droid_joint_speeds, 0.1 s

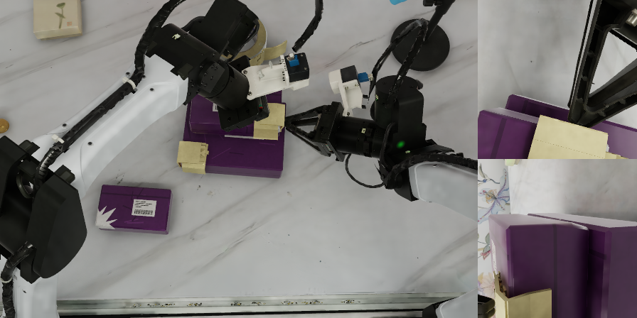R joints 14 96 38 24 -47 56, 343 -94 89, 37 84 -39, -4 -41 -91, 15. L joints -37 119 104 -52 23 39, 353 -43 125, 6 -52 -85, -99 -15 2, 0. Camera -1 5 851, 35 -1 -94, -2 -100 0

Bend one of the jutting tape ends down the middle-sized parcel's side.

[-0.21, -0.13, -0.05, -0.20, -0.15, -0.17, 0.84, 0.00, 0.00, 0.00, 0.00, 0.00, 0.00, 1.00]
